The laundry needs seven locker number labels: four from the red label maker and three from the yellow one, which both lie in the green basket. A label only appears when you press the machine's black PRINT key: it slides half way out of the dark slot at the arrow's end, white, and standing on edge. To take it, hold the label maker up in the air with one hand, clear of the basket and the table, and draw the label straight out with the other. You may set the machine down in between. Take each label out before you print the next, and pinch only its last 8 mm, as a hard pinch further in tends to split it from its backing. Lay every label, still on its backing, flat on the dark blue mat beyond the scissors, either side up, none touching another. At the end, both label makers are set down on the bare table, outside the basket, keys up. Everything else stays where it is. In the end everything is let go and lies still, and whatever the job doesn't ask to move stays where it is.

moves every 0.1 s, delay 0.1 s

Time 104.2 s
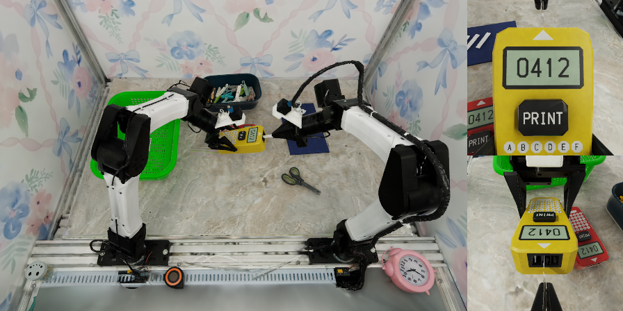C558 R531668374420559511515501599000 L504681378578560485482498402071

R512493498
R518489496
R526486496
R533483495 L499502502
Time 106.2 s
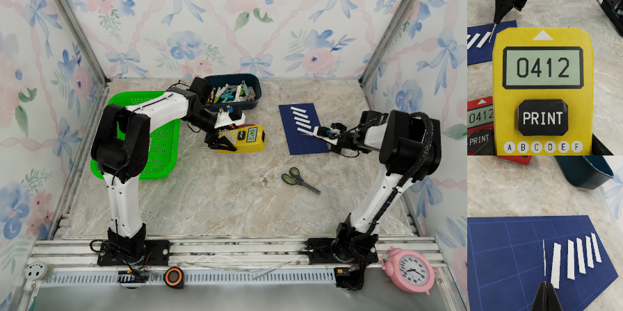C558 R577702401433552553524448582000 L504681379578560485483498402071

R501503502503499501500
R501503500
R501504499
R501504499
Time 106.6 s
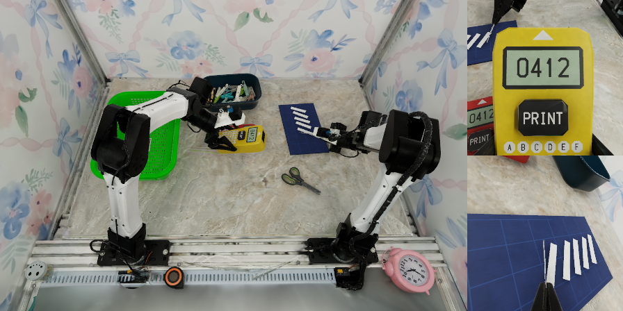C558 R577702402433550554523444580000 L504681379578560485483499402071

R501504499
R501504499
R501502499
hold
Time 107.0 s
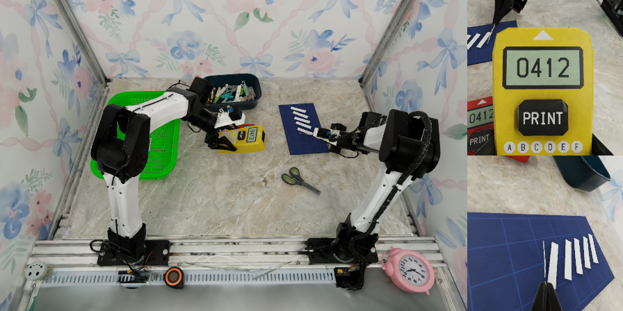C558 R577703402432549554523445580000 L504681379578560485483499402071

hold
hold
hold
R500501500500500500516
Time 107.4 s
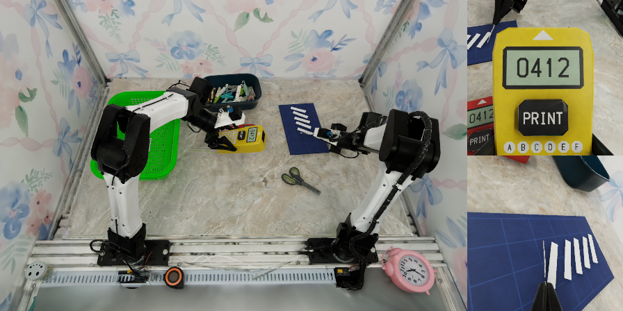C558 R577703402432549554523445580000 L504681379578560485483499402071

R500501500500500500516
R500501500500500500512
hold
hold
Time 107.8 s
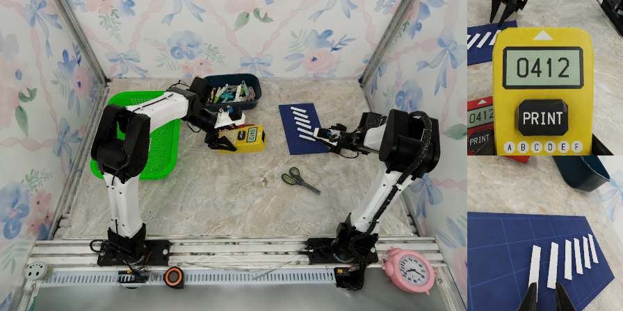C558 R577703402432549554523445580016 L504681379578560485483499402071

hold
R501490499500500500505
R502481497500500500505
R504471497500500500508
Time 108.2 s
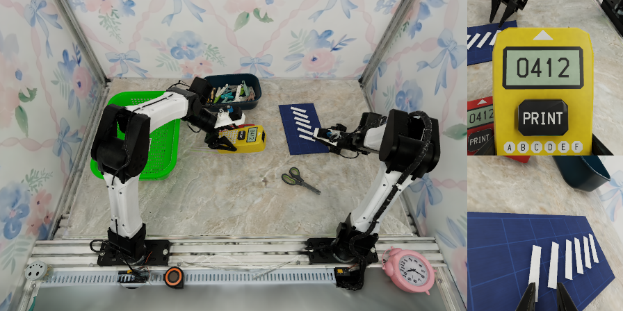C558 R577703401432549554524445580019 L504681379578560485483499402071

R505461498502500499506
R485449496496499498516
R464443492489498498513
R449441488482498498519
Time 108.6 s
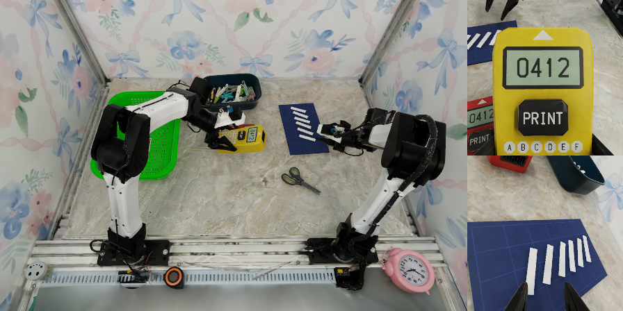C558 R575692399431551551523448582038 L504681379578560485483499402071

R443445484477499497513
R447451480473501496519
R451454477470503496513
R452454475470503495519
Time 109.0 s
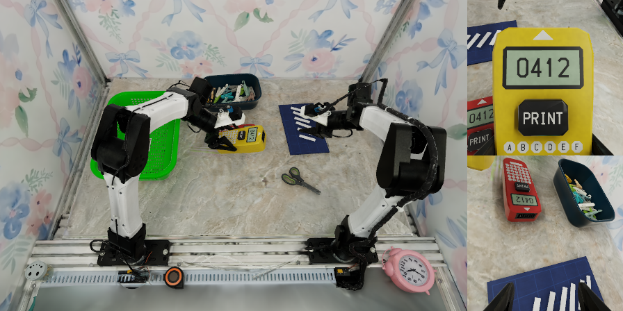C558 R556677397428559537516462591060 L504681379578560485483498402071

R452453474470504495513
R452457474470504494519
R452464475470503494513
R453489482475504494507
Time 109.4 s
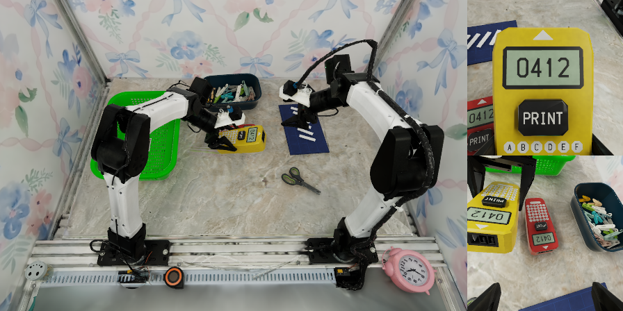C558 R538660392429567521512483598084 L504681379578560485483498402071

R454509487481505494500
R454524494488506494500
R453528504494506495500
R457528512499506496500
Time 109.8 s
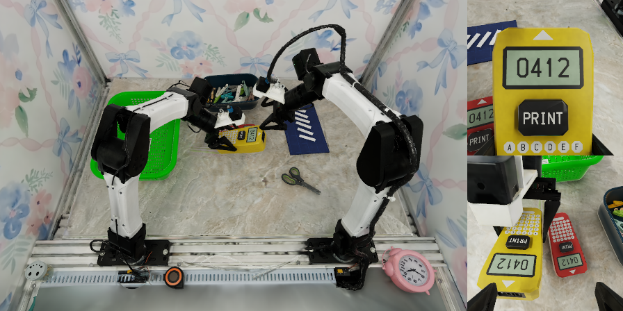C558 R518663386431572506510502599088 L504681379578560485483498402071

R461527515501506497500
R473521515503506498500
R482514513504505499500
R497521510503504496500 L500497500
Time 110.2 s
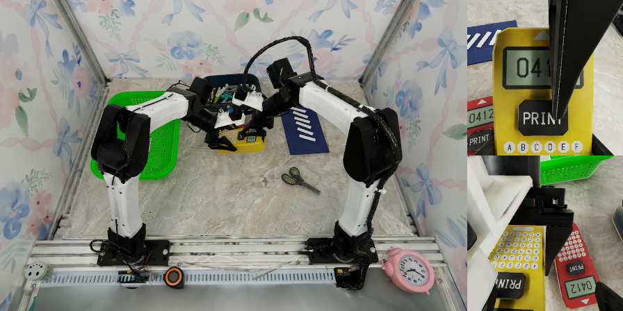C558 R508671388432573505512504599088 L504681379578560485483498402071

R508533508503504492500 L500495500
R514540505501503489500 L501491500
R519544503500503486500 L502486499
R517535503500502486500 L503482500501501496490
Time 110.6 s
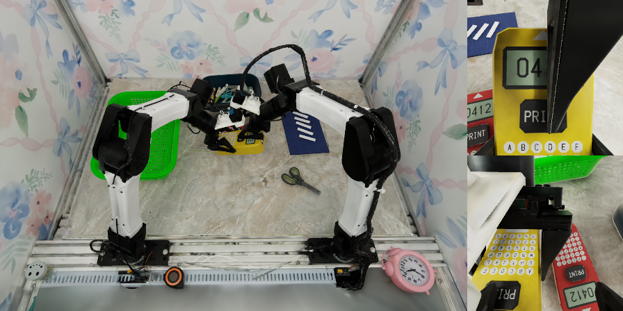C558 R507676389431572507513503599088 L503684379576563485484496401071

R517531502500502486500 L504478500501501495490
R517530502500502486500 L505476499501501494490
R517528502500502487500 L506476499502502494490
R511499503501502492500 L506480499502502493490
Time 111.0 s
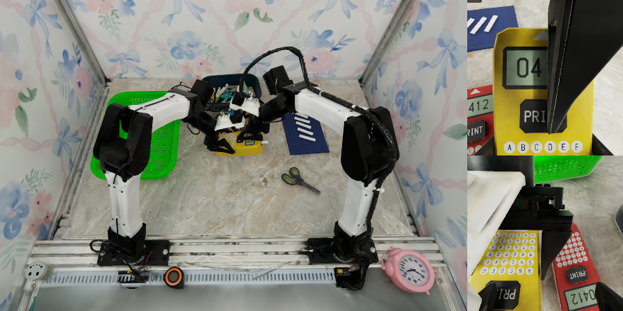C558 R507677389431572507513503599088 L502685379575565485484496401071

R504469503502502498500 L506485499502502493490
R519457493502502499494 L506485500502502493490
R535451483503502500494 L505485499502502494490
R549452465504502504485 L504488500502501496490
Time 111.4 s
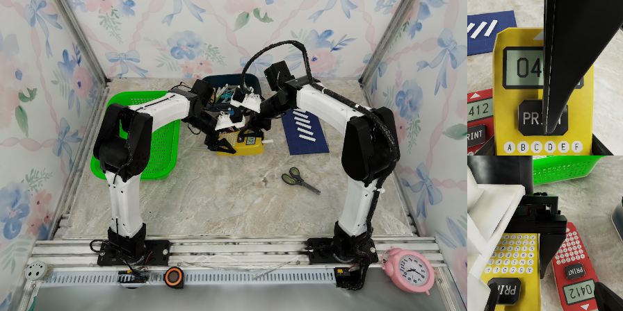C558 R511672388433574507515505599083 L503684378576563484483496402071

R554454450505500509488 L503489500502501497490
R545472447505498511480 L502489500502501497490
R534487455505497513485 L502489501502501497490
R519505473504496512478 L502490501502500497490
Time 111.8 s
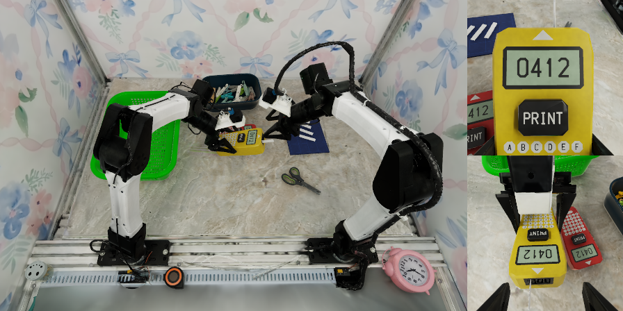C558 R529663374427567511519504598058 L504684378577562484483495402071

R510513488505496511485 L502491501502500498490
R501508500507496508481 L501492501
R496501504508497505488 L500493501
R494493506509497503493 L500495501
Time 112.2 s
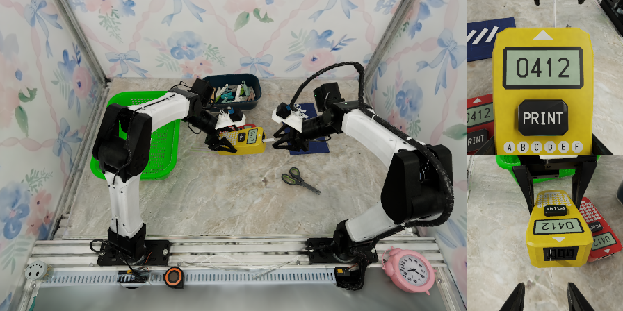C558 R532670370422562509517507598035 L504682378578561484483497402071

R496493505507498502500 L500498501
R498494502505498501500
R498495501503499501500
R498496499
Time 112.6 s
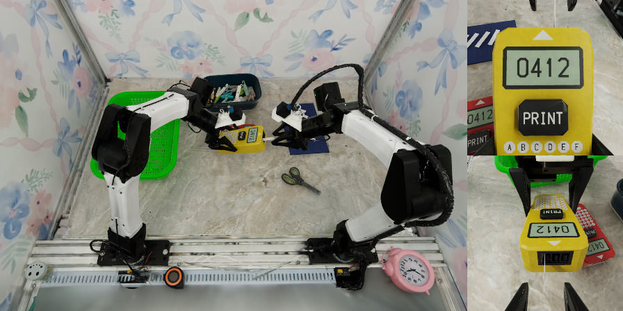C558 R531669372421560511516503599031 L504681378578560485482498402071

R498496499
R499496499
R499496500
R499496500
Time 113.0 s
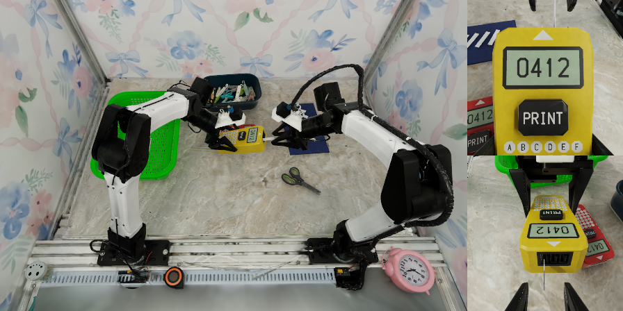C558 R531669372421560511516502599031 L504681378578560485482498402071

R500496500
R500496500
R500496499
R500497500
R500498500
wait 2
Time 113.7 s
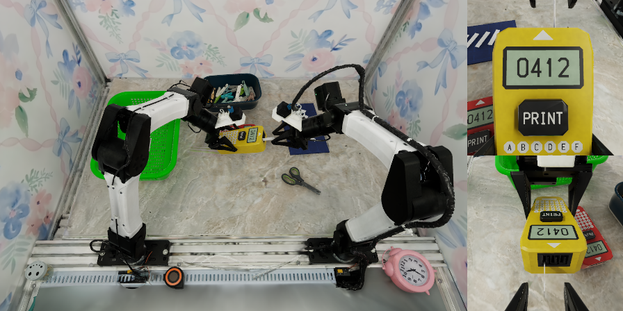C558 R531668372421560512516502599031 L504681378578560485482498402071

hold
R500499500500500500470
R500500500500500500470
R500500500500500500489
hold
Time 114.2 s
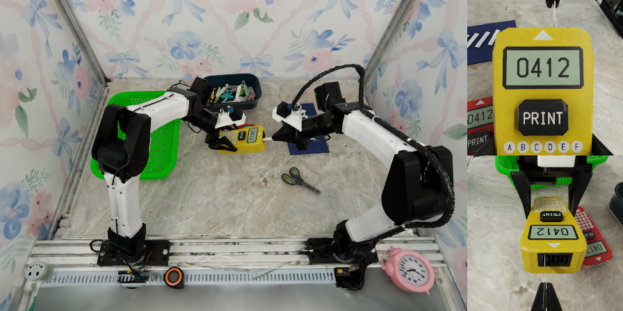C558 R531668372421560512516501599000 L504681378578560485482498402071

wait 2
R502499500
R503498499
R507496498
R511494497
R518490496
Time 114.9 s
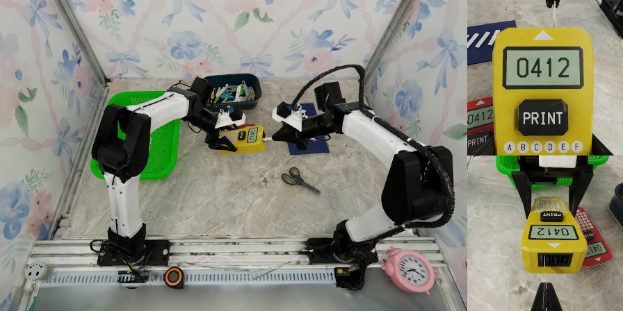C558 R531668372420559512515500599000 L504681378579560484482498402071

R525488496
R532485495 L498502501
R535484493 L497503500
R538497499504500498500 L498503500
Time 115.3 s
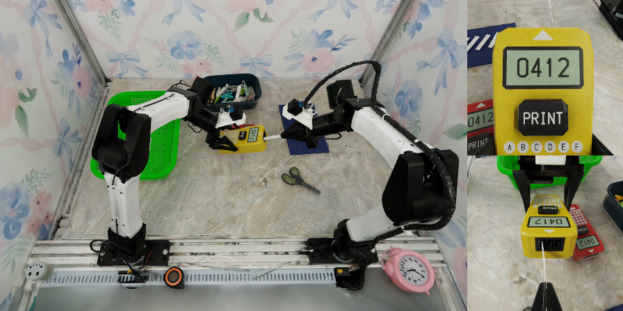C558 R541664372421559514517499598000 L505681379579560485482498402071

R539511504509500497500 L499502499
R540528514514501496500 L499513493500495510490
R540542521518501495500 L499524487501490518490
R541550527521502494500 L497534483501485525490
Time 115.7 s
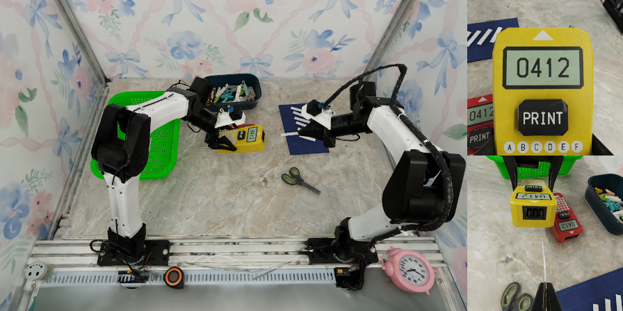C558 R554668375423559525521487597000 L503684378575565488487497401071

R542551534524502494500 L500536480502484527490
R543549537526502493500 L499536487504483526490
R543547540527502493500 L496538494505482525490
R540545538527503493500 L494537501505486518490
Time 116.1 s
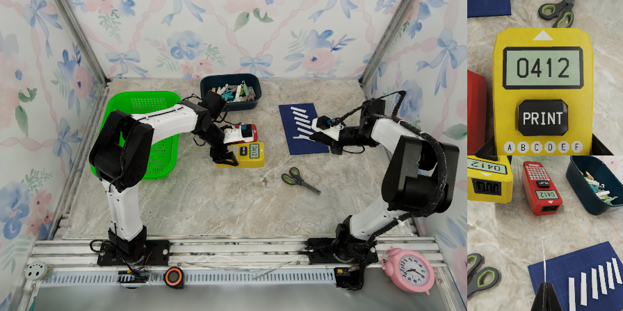C558 R566682383428557538524469592000 L504693370558581494498494400071

R538544535527503493500 L495536505505490511490
R526541526520501495500 L497530507504493505490
R516537519514500497500 L499527506503496503490
R507526511509499498500 L500522504502498502490
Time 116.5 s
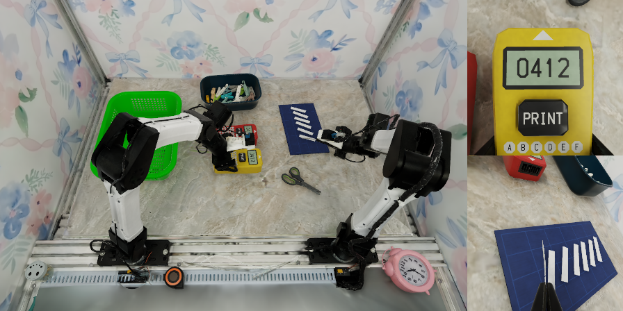C558 R578698393432551553525448582000 L502700370549587501508497400071

R503519505505499499500 L500520503
R501512501 L500518501
R501510499 L500518500
R500511497 L499517499
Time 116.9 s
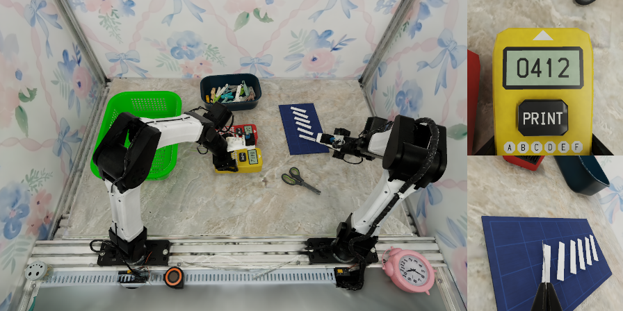C558 R578700395432549555522443579000 L503701371550587503508499400071

R500512496497501502500 L498517499499499503490
R500512495496501502500 L498517498499499503490
R500513495496501502500 L498517498499499503490
R500511495496501502500 L498515498
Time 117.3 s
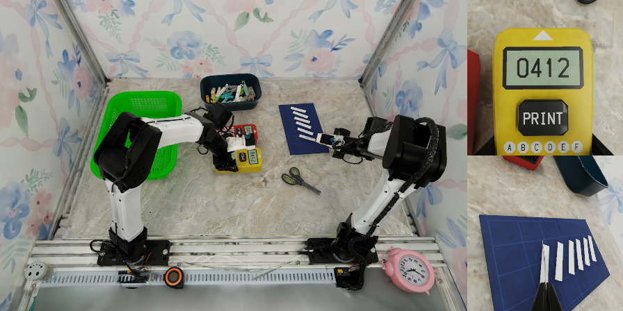C558 R578701395432549555522443579000 L503703371549587503509498400071

R500506497497501501500 L500509498
L502502500
L501502499
L500502499
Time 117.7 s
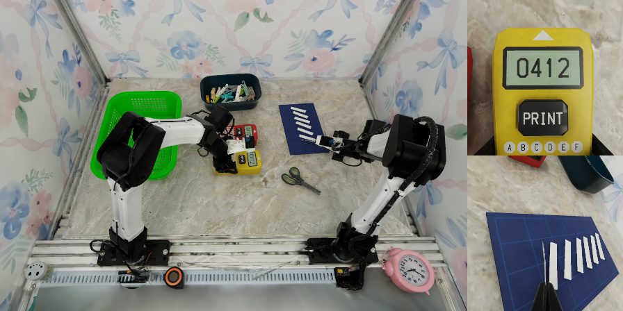C558 R578703394432549554523444580000 L503705371548588503509499400071

hold
L500501499
L500501499
hold
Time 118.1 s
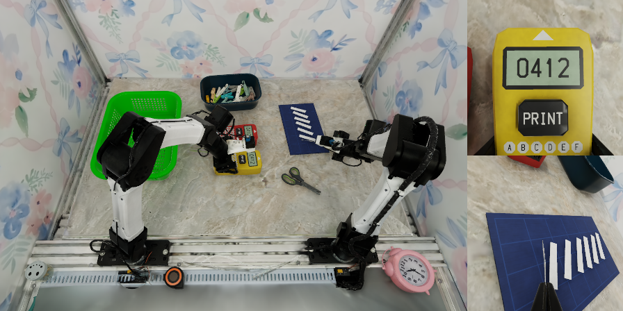C558 R578703394432549554524445580000 L503705371548588503509499400071

L500501499
L499501499
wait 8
R501500501501500500516 L500501499500500500518
R501500501501500500516 L500501499500500500518
R500500501501500500512 L500501499500500500513
R500500500 L499501498
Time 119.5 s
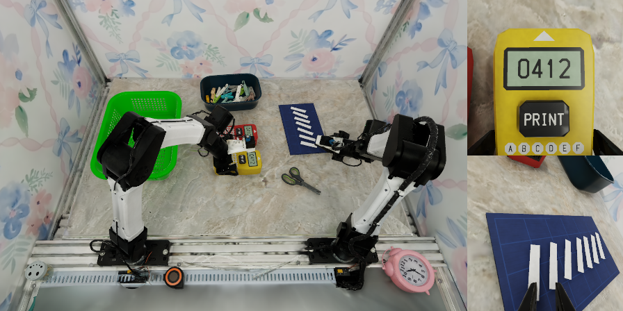C558 R578703394432549554524445580016 L503705371548588503509499400087

L499500498
hold
R501490499500500500505 L500486499503500498500
R503481497500500500505 L500474500505500496500
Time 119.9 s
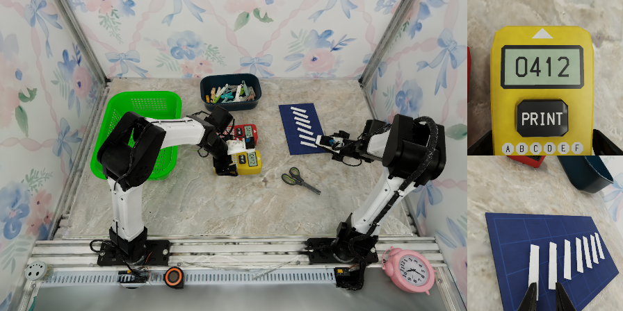C558 R578703394432549554524444580018 L502706371548588503509499400088

R504471496500500500508 L501461501508500494500
R506464498501500500506 L503448504511500492500
R509457495 L498442501510500493500
R511453490 L491443496506500496500
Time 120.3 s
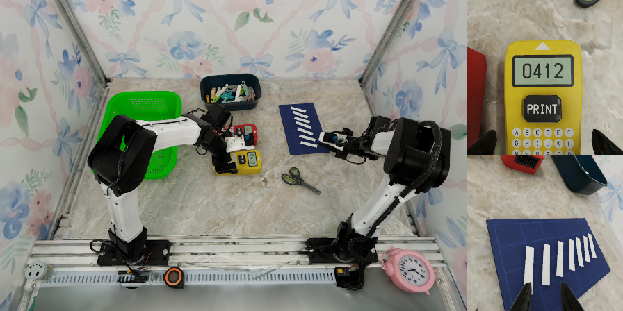C558 R579696393433550555525445580026 L503698371552585508509504401088

R513450484 L485445492
R511448481 L483444492
R505464484500497502500 L488455496
R498480487499496502500 L490469499
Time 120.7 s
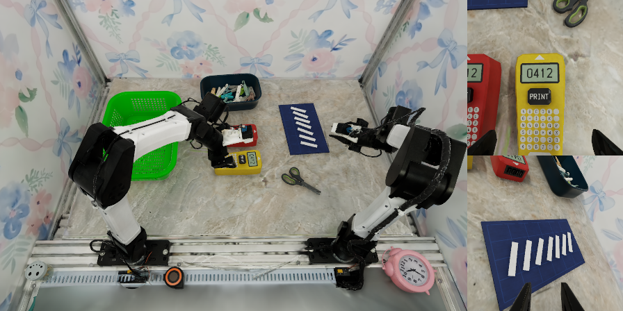C558 R586682391435550557525443578026 L500684369553584510509506401088

R494492491498496502500 L493483499
R495494495499497502500 L495487501
R497492499 L497486503
R497491500502498501500 L498485504503500498500
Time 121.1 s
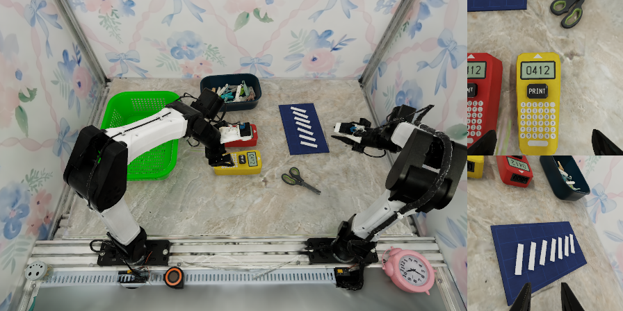C558 R585680388433551555524446580026 L499682367552585509509505400088

R498492501 L499485505503500498500
R498494500 L500487504503500498500
R499496500 L501491502
R500497500 L500497500
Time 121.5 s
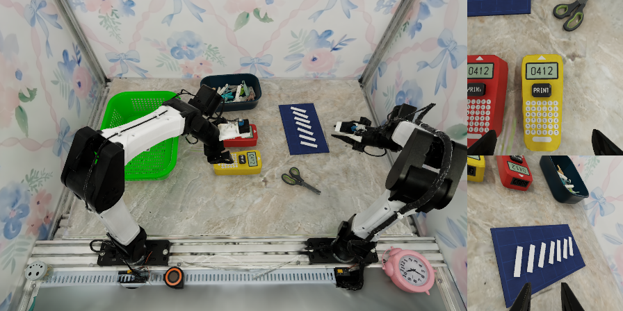C558 R585679388432549554524445580026 L498678368554584511509507401088

R500498501
R500498501
hold
hold
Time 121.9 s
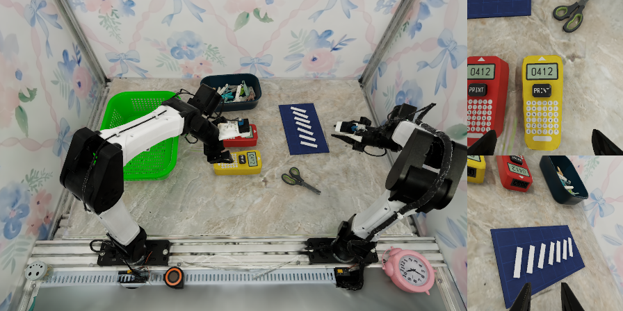C558 R585678388432549554524445580026 L498678368554584511509507401088

hold
hold
hold
hold
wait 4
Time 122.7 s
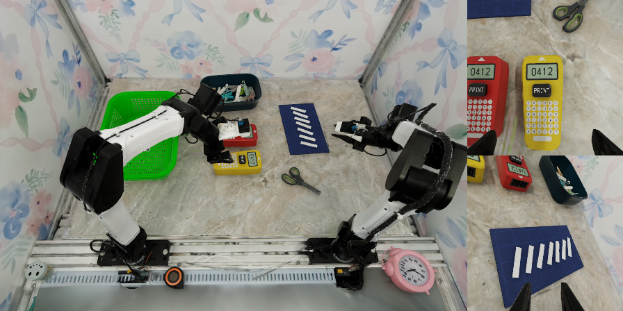C558 R585678388432549555524444579026 L498678368554584511509507401088

hold
hold
hold
hold
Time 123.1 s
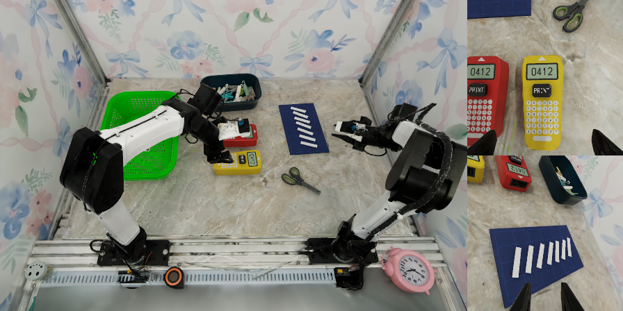C558 R585678388432549555524444579026 L498678368554584511509507401088

hold
hold
hold
hold
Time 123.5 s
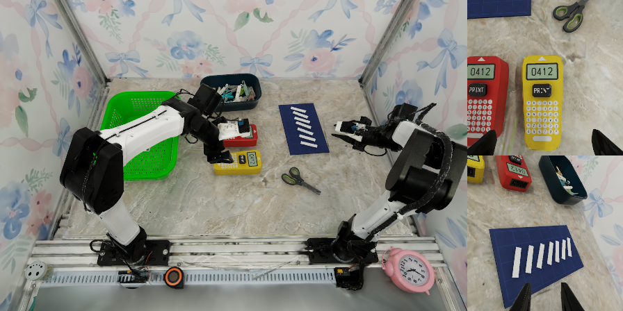C558 R585678388432549555524444579026 L498678368554584511509507401088

done
